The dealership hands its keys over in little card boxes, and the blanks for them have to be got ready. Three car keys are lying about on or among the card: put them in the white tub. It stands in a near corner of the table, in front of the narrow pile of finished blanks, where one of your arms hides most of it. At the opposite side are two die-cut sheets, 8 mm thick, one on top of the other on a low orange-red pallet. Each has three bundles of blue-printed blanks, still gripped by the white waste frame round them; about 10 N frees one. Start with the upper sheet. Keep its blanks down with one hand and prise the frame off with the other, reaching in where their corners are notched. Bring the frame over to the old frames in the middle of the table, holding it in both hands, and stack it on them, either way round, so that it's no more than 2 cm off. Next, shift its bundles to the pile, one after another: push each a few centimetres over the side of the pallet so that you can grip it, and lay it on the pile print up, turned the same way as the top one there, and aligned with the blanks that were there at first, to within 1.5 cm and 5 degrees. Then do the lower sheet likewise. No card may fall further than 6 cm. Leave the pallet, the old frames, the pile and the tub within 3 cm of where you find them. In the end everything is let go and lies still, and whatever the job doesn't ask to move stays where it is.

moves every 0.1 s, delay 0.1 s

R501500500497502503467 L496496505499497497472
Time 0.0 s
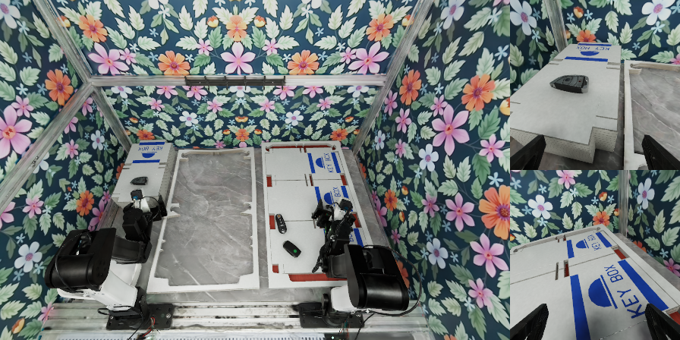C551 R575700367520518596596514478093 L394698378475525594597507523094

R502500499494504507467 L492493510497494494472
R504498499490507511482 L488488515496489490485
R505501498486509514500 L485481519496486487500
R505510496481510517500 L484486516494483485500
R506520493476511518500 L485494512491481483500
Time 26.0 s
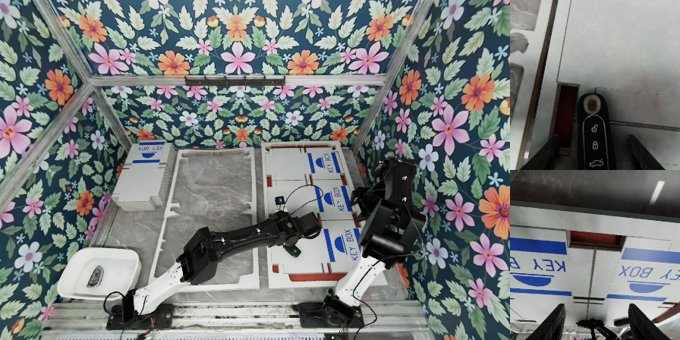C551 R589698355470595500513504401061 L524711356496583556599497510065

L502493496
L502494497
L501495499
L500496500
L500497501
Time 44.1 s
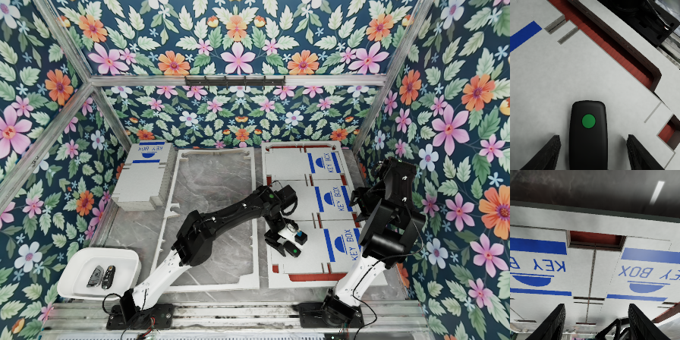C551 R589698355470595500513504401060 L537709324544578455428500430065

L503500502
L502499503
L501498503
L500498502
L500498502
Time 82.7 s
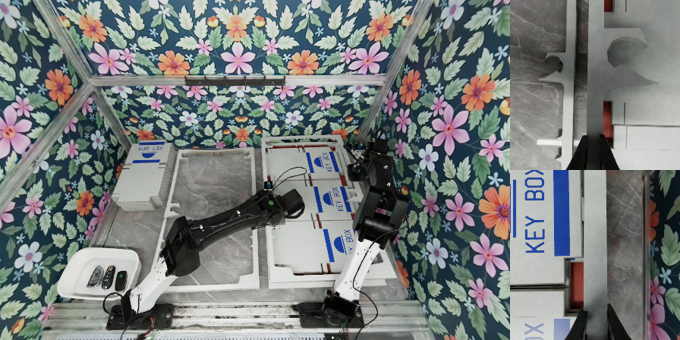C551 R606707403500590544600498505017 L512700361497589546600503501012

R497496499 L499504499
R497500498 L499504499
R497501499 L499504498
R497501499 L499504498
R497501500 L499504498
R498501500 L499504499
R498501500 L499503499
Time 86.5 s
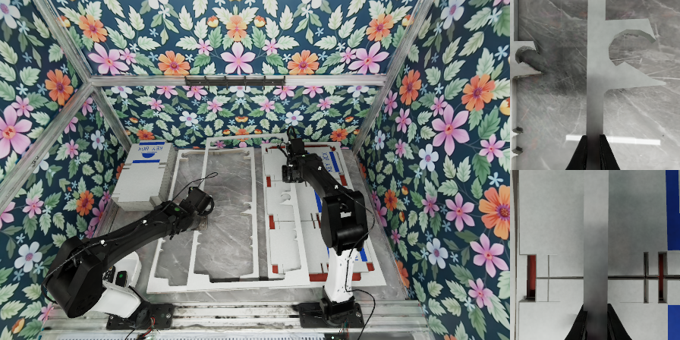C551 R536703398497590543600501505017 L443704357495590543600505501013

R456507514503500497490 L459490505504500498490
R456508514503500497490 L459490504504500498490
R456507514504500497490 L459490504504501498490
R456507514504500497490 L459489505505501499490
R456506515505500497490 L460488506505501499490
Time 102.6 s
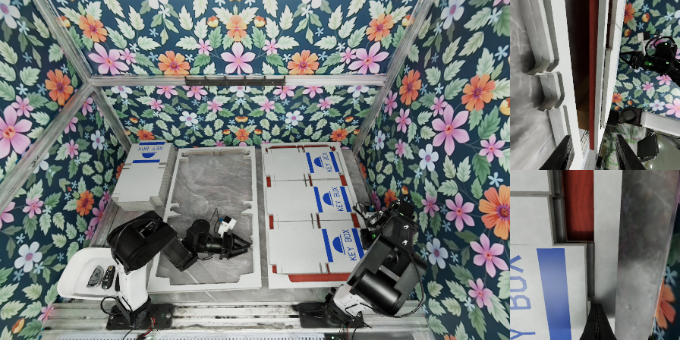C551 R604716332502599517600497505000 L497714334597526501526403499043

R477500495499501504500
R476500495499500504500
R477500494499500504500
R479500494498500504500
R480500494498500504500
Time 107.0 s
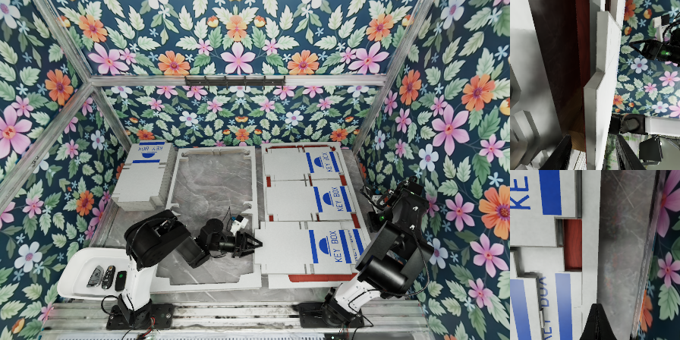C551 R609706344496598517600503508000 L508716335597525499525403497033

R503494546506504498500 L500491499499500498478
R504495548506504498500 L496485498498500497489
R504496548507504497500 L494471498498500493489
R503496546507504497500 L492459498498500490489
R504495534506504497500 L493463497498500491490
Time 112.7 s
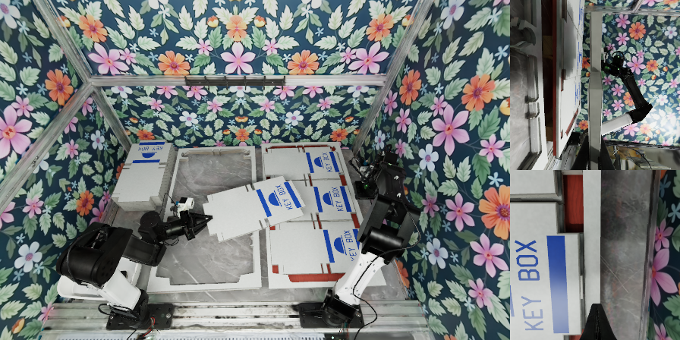C551 R607708378498596528600501504000 L460690353594503535503400502007

L463496506502491500493
L463497507501490500493
L462498508500489500493
L463498508500489500493
L463498508500488500493
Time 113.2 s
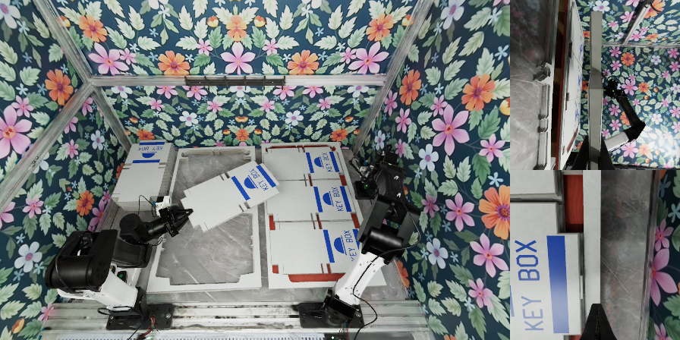C551 R607708378498596528600501504000 L441688359584502554503400500007

L463500508499487500493
L463501509499486500493
L463501510499485500493
L462502512498484500493
L460502513498483499493
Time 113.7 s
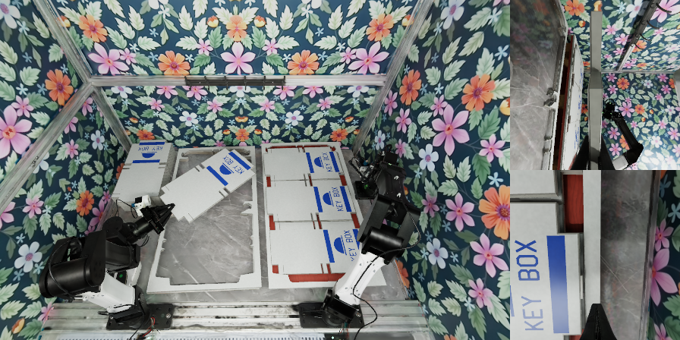C551 R607708378498596528600501504000 L425688363573502569503400500007

L458501515498481499493
L457501517499480499493
L457501519499479500493
L455501520499479500493
L453501521499478500493
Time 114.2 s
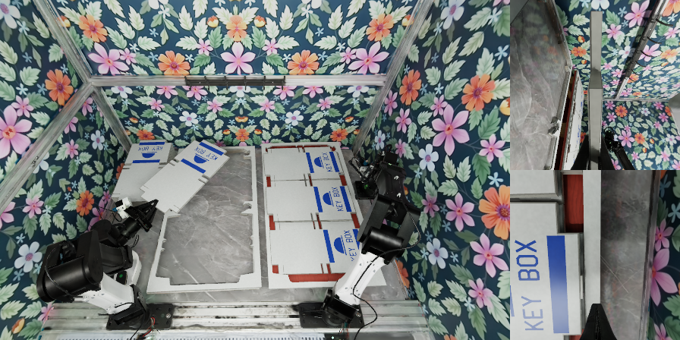C551 R607708378498596528600501504000 L408687367553502585503400501007

L451502522499476500493
L451503522498476499493
L451503521499475500493
L451502521499475500493
L463501516500481500493
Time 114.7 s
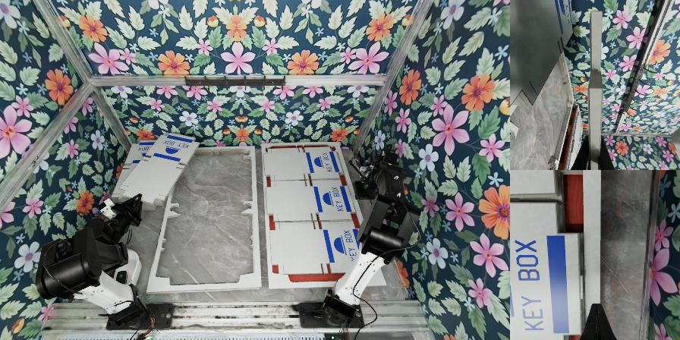C551 R607708378498596527600501504000 L388688373523503597501400503007

L467502515500483501493
L470502514500485501493
L474501514500487502493
L477501514501489502493
L481501513501492503493
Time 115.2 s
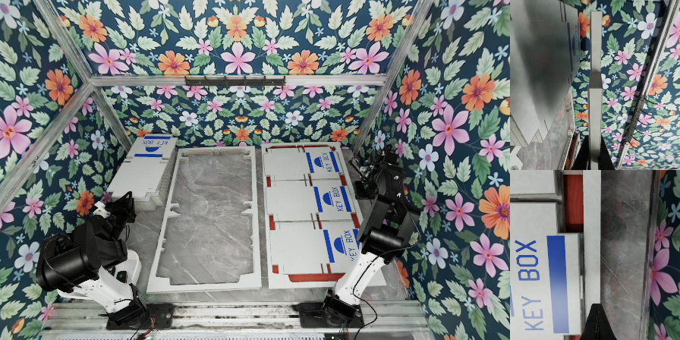C551 R607708378498596527600501504000 L378691376506506600500400506007

L486501513502494503493
L490498511502495503493
L493496511503497504493
L496495511504498504493
L497496512503499504493
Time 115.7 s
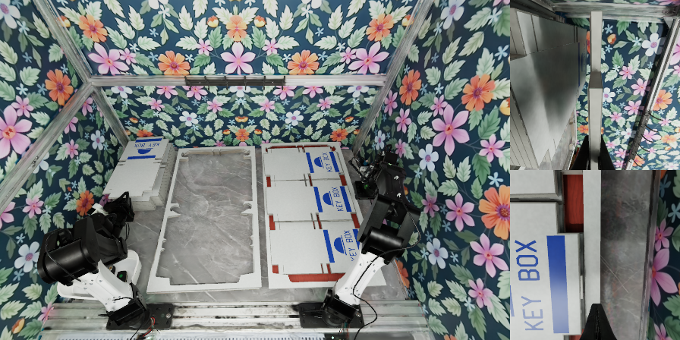C551 R607708378498596527600501504000 L373695378498510600498400509007

L499497511504500505493
L500492510505501505493
L501489509505501505493
L501485507506501506493
L502484507506502506493
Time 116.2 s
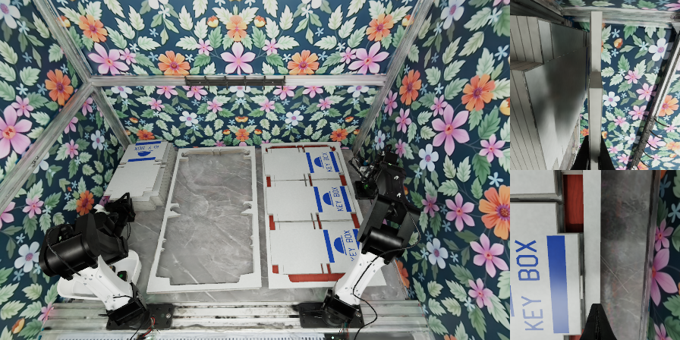C551 R607708378498596527600501504000 L372699379496512599496401512007

L502484507506502506493
L502484507506502506493
L502486506506502505493
L502489503505501504493
L501495501503501502493
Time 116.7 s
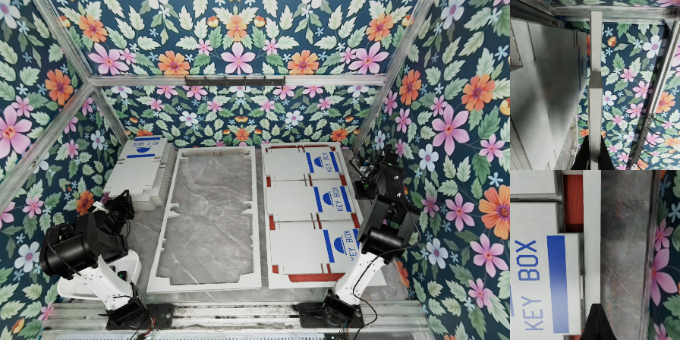C551 R607708378498596527600501504000 L372694381497507600501400507007

hold
L500503500
L500503500
hold
hold
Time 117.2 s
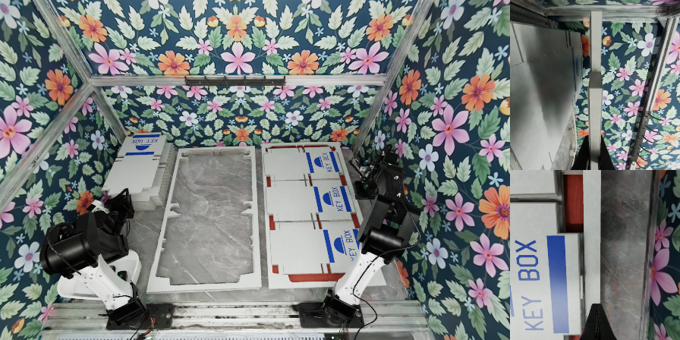C551 R607708378498596527600501504000 L372694381497506600502400506007

hold
hold
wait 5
L500506501498500499493
L500511501496500499493
L500516501492500499493
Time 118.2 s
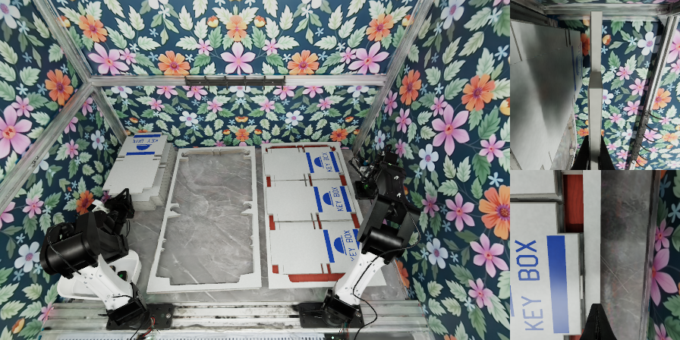C551 R607708378498596527600501504000 L372694381497506600502400506007

L500519500489500499493
L500515500490500500493
L500513499487500500514
L500509499485500501506
L501512497484499499500
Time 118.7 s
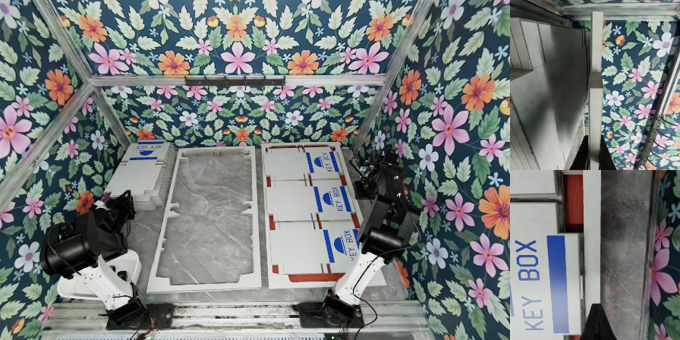C551 R607708378498596527600501504000 L372697382498514599502401514013

L502526494478499497504
L503538492473499495507
L502540491473498495500
L502538489473498496500
L503538488472498496500
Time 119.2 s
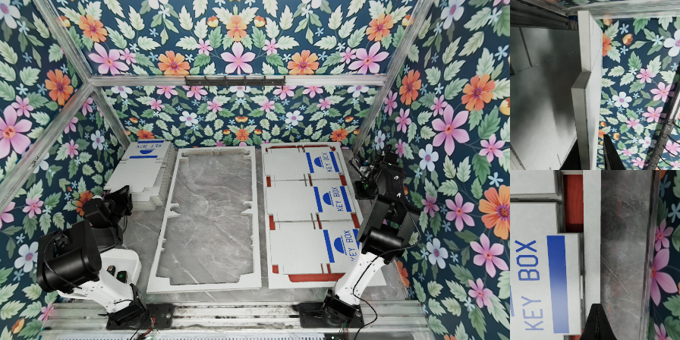C551 R607708378498596527600501504000 L372696384498526597504404526020

L503535487476498496510
L504531486481498496510
L504529485485499496505
L504526485487498496500
L503522487489498497500
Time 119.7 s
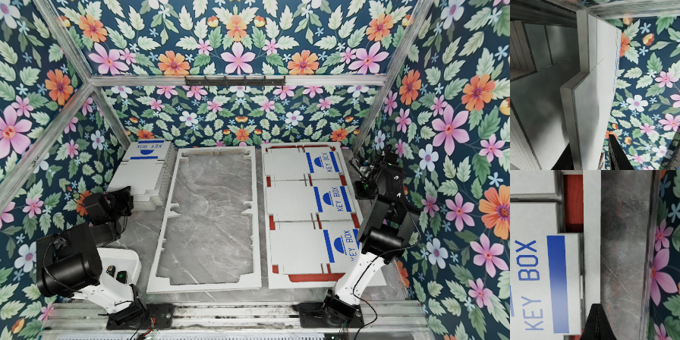C551 R607708378498596527600501504000 L372700384499539592503408539030

L503521487489498497500
L502519488490499497500
L503518489492499497500
L503516491493500497500
L503513493495500498500
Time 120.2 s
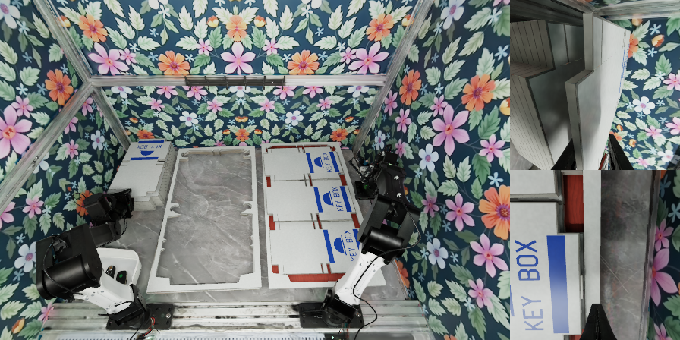C551 R607708378498596527600501504000 L372703382498544590502410544030

L502510495496500498500
L502506497
L501502499
hold
hold
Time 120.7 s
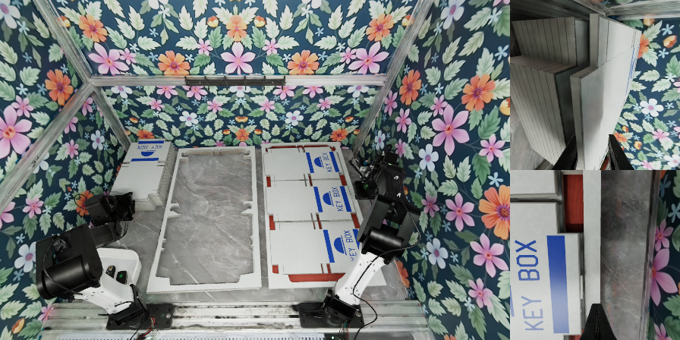C551 R607708378498596527600501504000 L373706380498548588501412548030

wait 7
R499505503 L501498495
R498509505501500500500 L501496490
R498511506 L501494482
R498513506 L500492479
R499511506 L501494476
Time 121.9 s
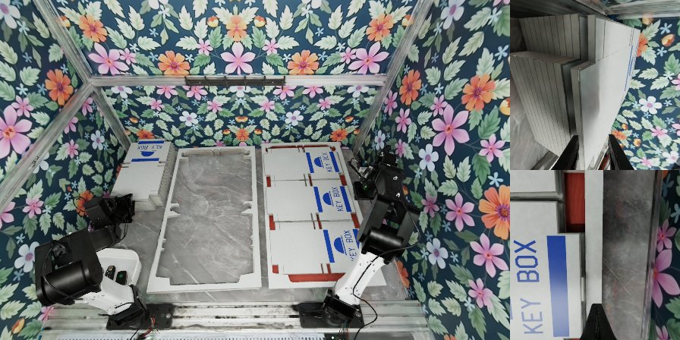C551 R606710378498596528600500505000 L373702377498545589501411545030

R500511505 L504501473
R500512504 L511508475495502499500
R500513504 L517510478494502498500
R500513503 L527512486495504498514
R500514503 L535514491495505498514
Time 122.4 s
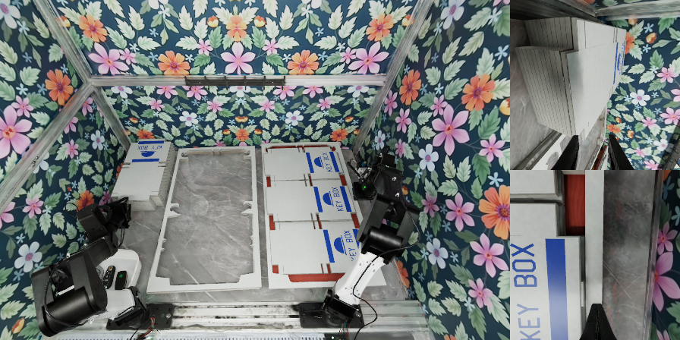C551 R607711379499596529600500505000 L377698369498542591503409542036

R499515503 L541515496495506497508
R499515503 L540514498495505497500
R499515503 L537512500496504498500
R500515503 L536511501497504498500
R500514503 L536512501498505498500
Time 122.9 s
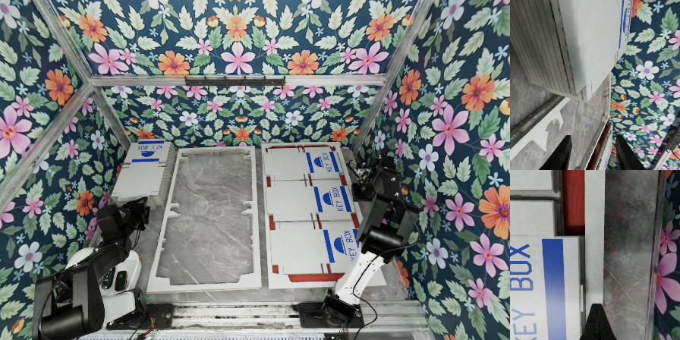C551 R606713379499596529600500505000 L397700370513543589508410542043

R500514502 L535511502499506498500
R500512502 L536511503499508499500
R500511502 L536513504499508499500
R500510503 L537515503498510499500
R500510502 L537515503499510499500
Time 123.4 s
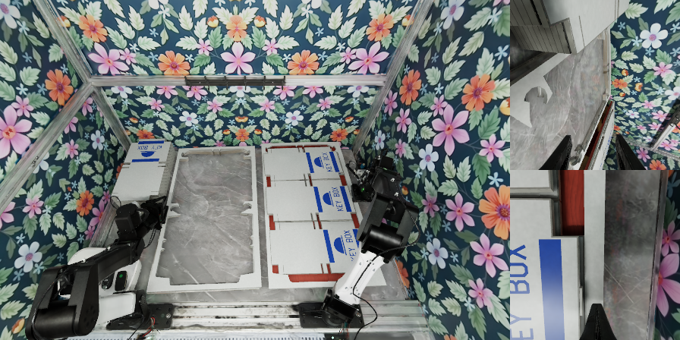C551 R606714379499596529600500505000 L415701372528540587513408538043

R500510502 L537514503499512499500
R499508501 L540513504500513498500
R493504501 L540511505500514498500
R487501501 L543508506501516498500
R480499501 L544504508503517498500
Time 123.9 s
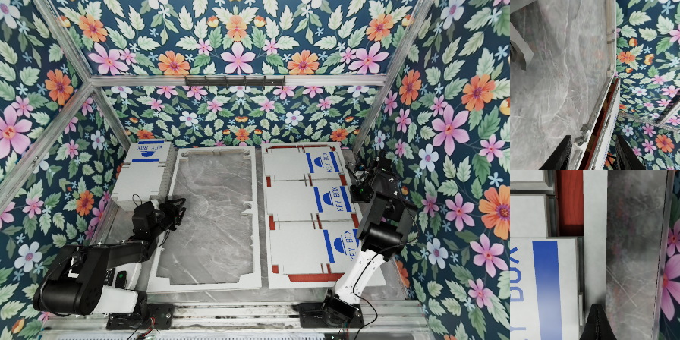C551 R606716380498596529600501504000 L432705373545539580519408535043

R473499498 L545502509504518498500
R466499496 L546503508504520498500
R462500495 L546504507504521499500
R457499496499498505500 L546504506504522499500
R459499495498498505500 L547506504504522499500
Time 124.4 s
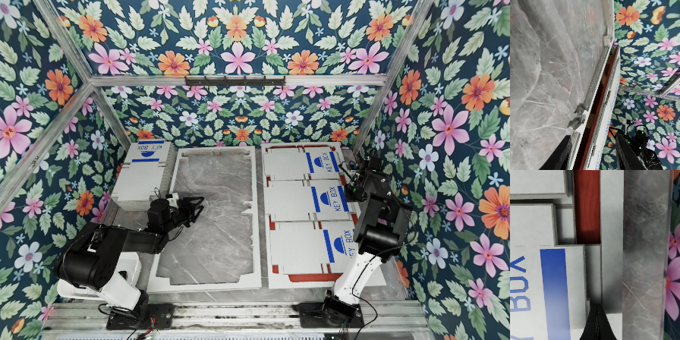C551 R598716382503595531600496504000 L451705377565533569522406525043

R474500492498499504500 L547508503504523499500
R484500492498500504500 L547511502504524500500
R489500491498500504500 L547512502504524500500
R490500491497499504500 L547513501504525500500
R490500491497499504500 L546515500503525500500
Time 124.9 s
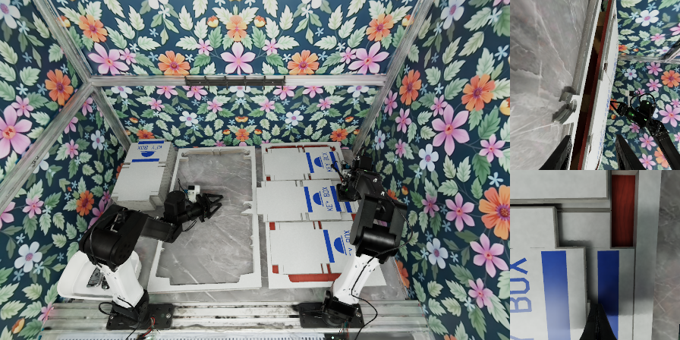C551 R594716382502595531600497503000 L471706380583528549525404512043

R490500491497499504500 L543517499503524500500
R490499492498499503500 L530518497501518500500
R491499493498499503500 L525521496499514501500
R493499495498499502500 L522522496497511502500
R497499497 L522521500498510502500
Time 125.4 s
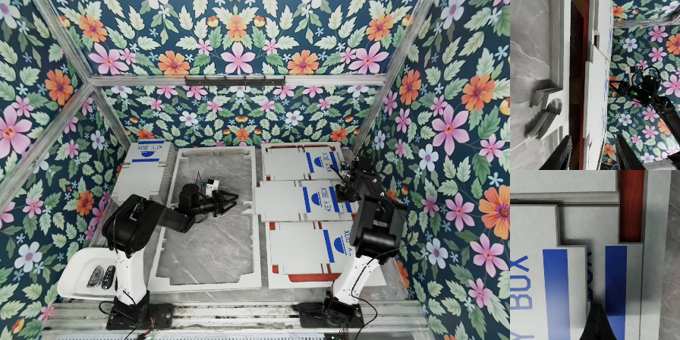C551 R592716380500595530600499504000 L484707381592523532524403501043

L519521499497509502500
L511521498496506503500
L508523498495504503500
R501499501 L508523499495503503500
R502499501 L510523500496502503500
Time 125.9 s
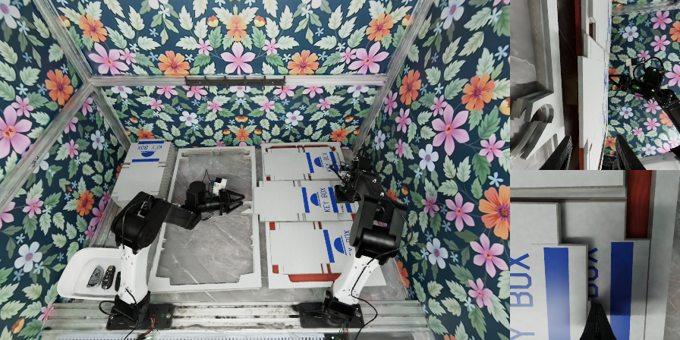C551 R591716380498596529600500504000 L490707381594522526523403497043

R502499501 L510523500496502503500
R502499501 L509522501496502503500
L509521503496501503500
R501499501 L506520503496501503500
L503520501496500503500
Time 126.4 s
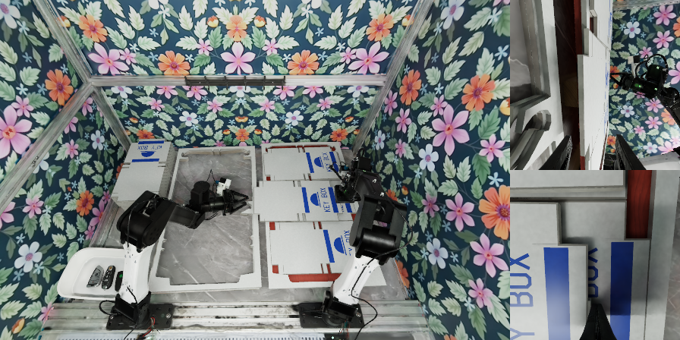C551 R591716380498596529600500504000 L494709381595522523523403496043

L501520501496500503500
R502499501 L500521501495500503500
L501521501495500503500
L501520501496500503500
R502499502 L500517500496500503500
R502499502 L500510499498500502500
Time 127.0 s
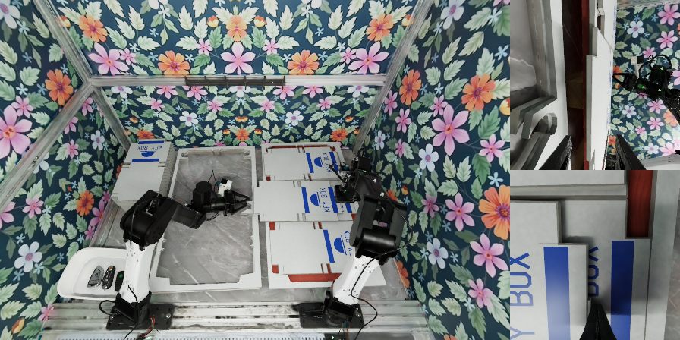C551 R591716379498596529600501504000 L494713381594524522525403499043

R502499502 L500503500
R502499502
R502499502
R502499502
R501499502
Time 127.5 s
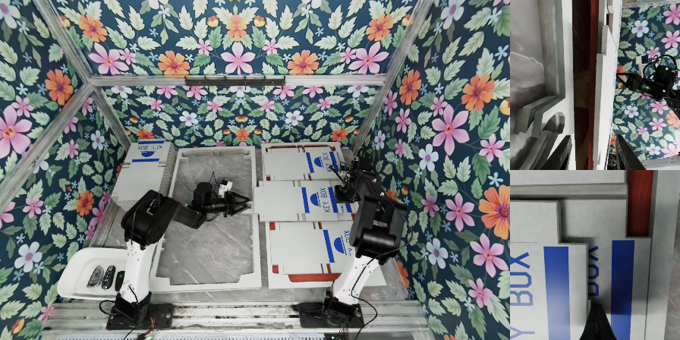C551 R591716379498596529600501504000 L494714381594525522526403499043

R508494502 L503503502
R515489501 L506505503
R526483502 L512506504499501500500
R534481503 L516505505
R540483503 L520502506
R539488502 L522501506
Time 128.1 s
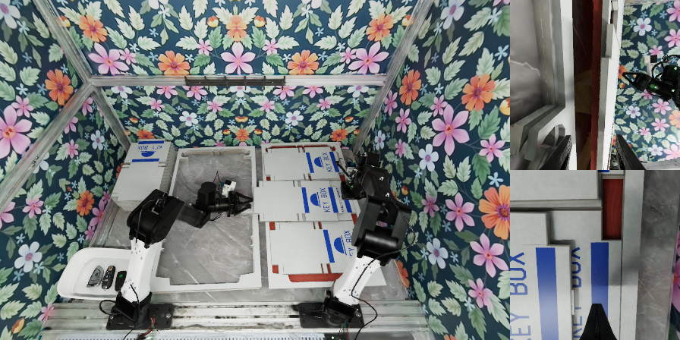C551 R598709380500595530600499504000 L499716382595525520526403498043

R530494507501498501500 L521500505
R523496512502497502500 L518501505
R513498523506497502500 L510502504497498500500
R508498533508498502500 L503502504497498500500
R504500540511498501500 L499502503497498500500
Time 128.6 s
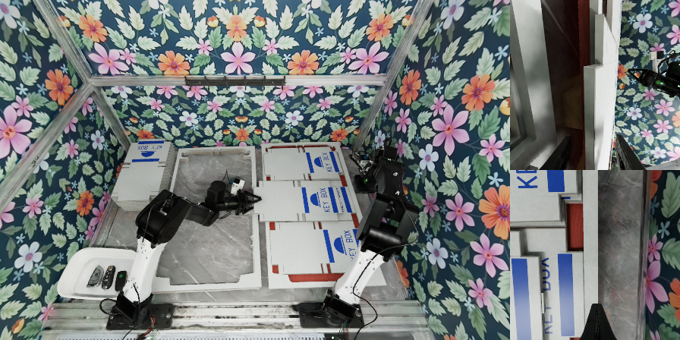C551 R608704385499594533600500504000 L507716384595525520526403497043

R502501547513499501500 L499501502497498500500
R500502551514499501500 L499500502498498500460
R499501555516500501500 L498500502498499500460
R500501555516500501500 L496489501498499496478
R502500555517501501500 L493486498497499494489
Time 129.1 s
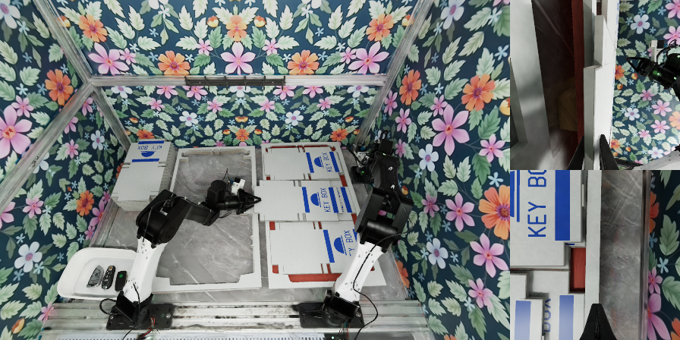C551 R606706401497590544600500507000 L507714384595523520524403498012

R503500556517501501500 L490471497498499489489
R503500553517501500500 L488463497498499487489
R503500542514501500500 L487465498499499489490
R503500537513501500500 L487464499499499489491
R503499535512501501500 L488466499499500490493
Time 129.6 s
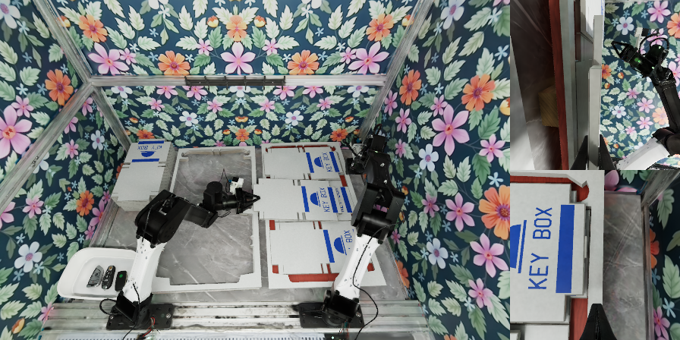C551 R605707415496584555600500507000 L506709383597514520514401499008

R504499535512501500500 L490463500501500490493
R504501531511501500500 L491459500504500490493
R503501527510501500500 L493463500505500492493
R504501524509501500500 L494464500506500493493
R504500523509500500500 L495464500507500493493
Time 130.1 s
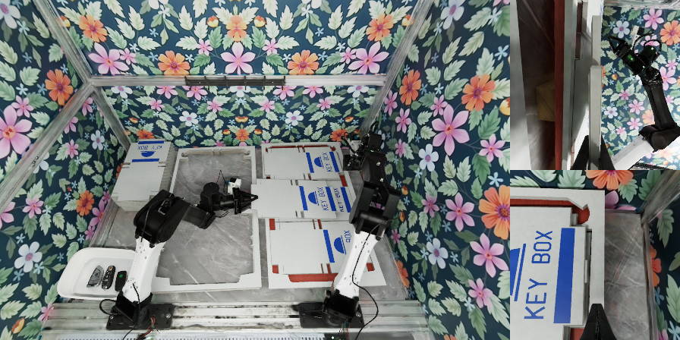C551 R605708423496579561600499507000 L504708383597510521509401506007

R505500522508500500500 L495464500508500493493
R504500522508500500500 L495464500508501493493
R504501521508501500500 L495464500508501494493
R503501517507501501500 L496465501509501494493
R503501514506501501500 L499467500509501494493
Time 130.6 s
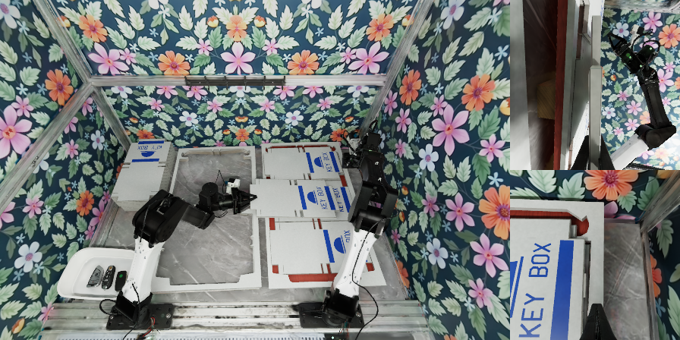C551 R605708427496577564600499507000 L503706383597510522508401508007

R504500513506500500500 L502473498509502495493
R505500512505500500500 L503482497507502496493
R505500512505500500500 L503491497505502498493
R504501510504501500500 L502497499
R504500506503501500500 L502499500
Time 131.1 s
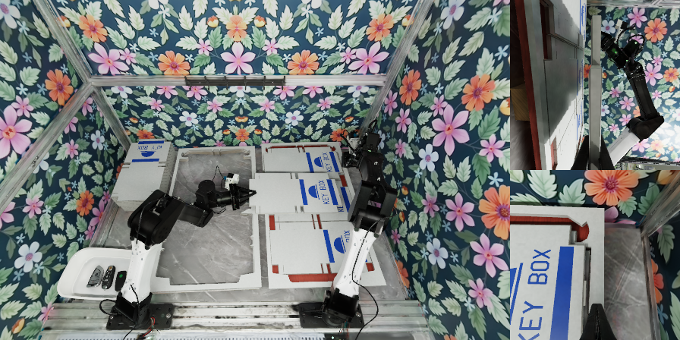C551 R605709429495575566600500507000 L503699383598504520504400501007

R503498504
R502498502
L500500502
L500501502
L500500502
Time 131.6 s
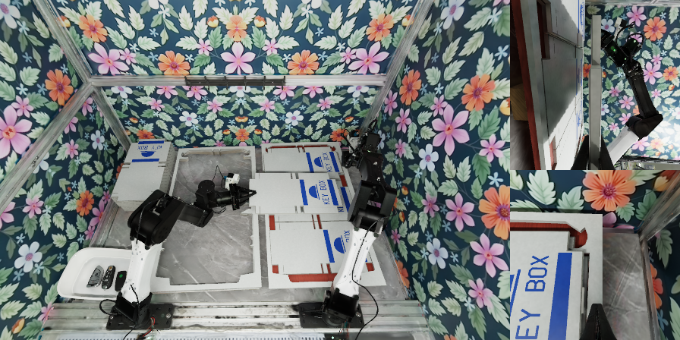C551 R605708430496574567600499507000 L503698383598504520504400500007

L501500502
L500500502
L500500502
hold
L491499501500497500493
L482498500500495500493
L471496497500493500493
L461494497500490500493
L454491499501488499493
L452490500502486499493
L452491499502485499493
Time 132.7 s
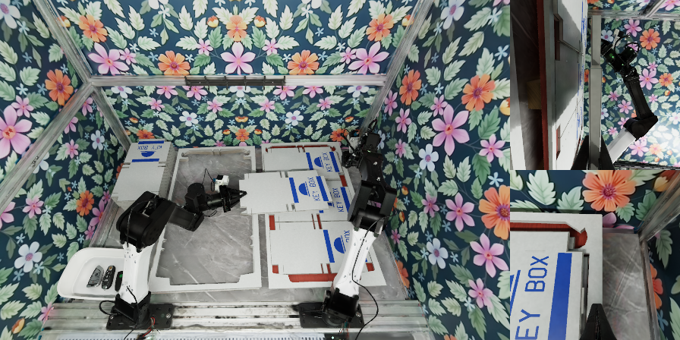C551 R605708430496574567600499507000 L489697382595504531504400501007

L452493498501485499493
L452493497501484499493
L452494498501484500493
L452494498501483500493
L452494498501482500493
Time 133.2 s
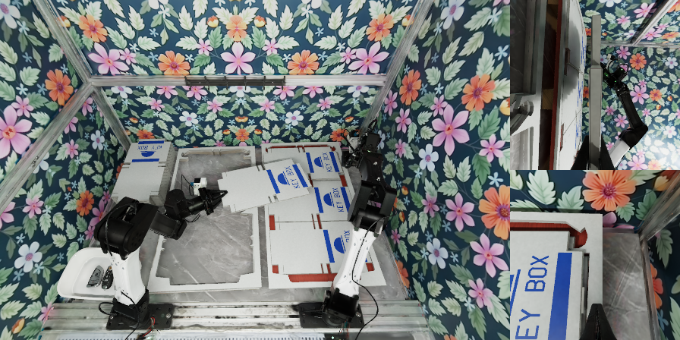C551 R605708430496574567600499507000 L470694381587504549504400502007

L451495498501482499493
L451497498501482499493
L451497499501481499493
L451497499500481500493
L451496498501481500493
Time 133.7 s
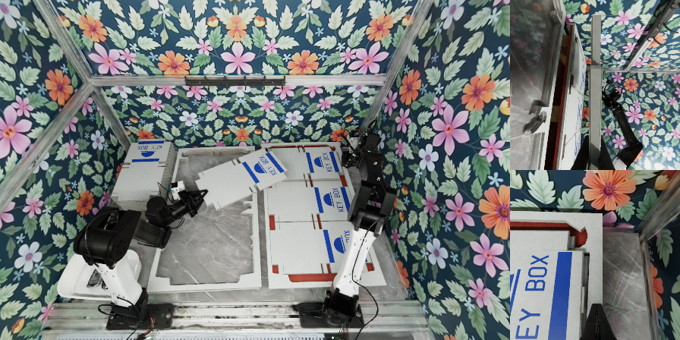C551 R605709430496574567600499507000 L450692381574505568504400502007

L451496498501481500493
L450499498500480500493
L451501498499480499493
L451500498500480499493
L450501498500480499493
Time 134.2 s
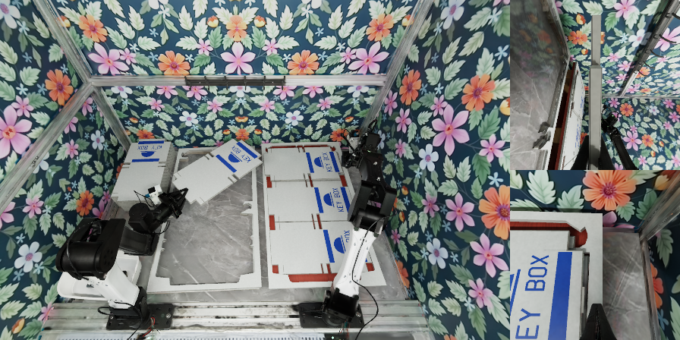C551 R605709430496574567600499507000 L430689381555504583504400502007

L450501497500479499493
L450499497500479499493
L450498497500479500493
L450499497500479499493
L450503497499478499493
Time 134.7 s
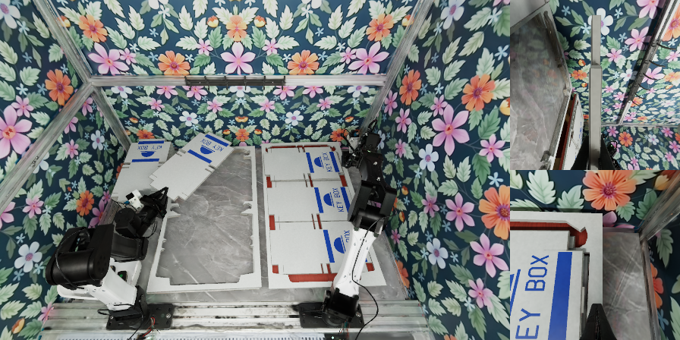C551 R605709430496574567600499507000 L410687380532502595504400501007

L450508497497478499493
L450508497497478499493
L448507497498478499493
L448506497499477499493
L450505498499478499493
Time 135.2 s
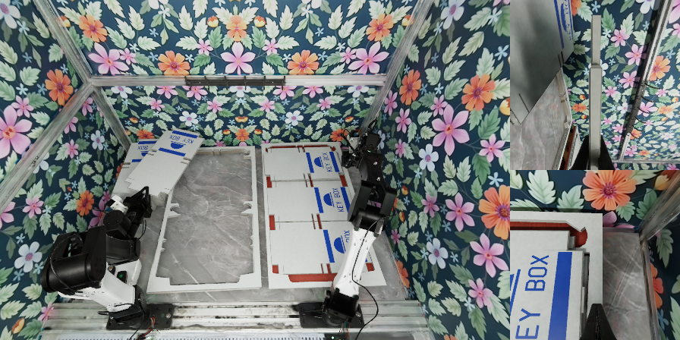C551 R605709430496574567600499507000 L393687380508503600503400503007

L464505499499483499493
L468507501499485499493
L471508504499487499493
L472509504498488499493
L474511504498489499493
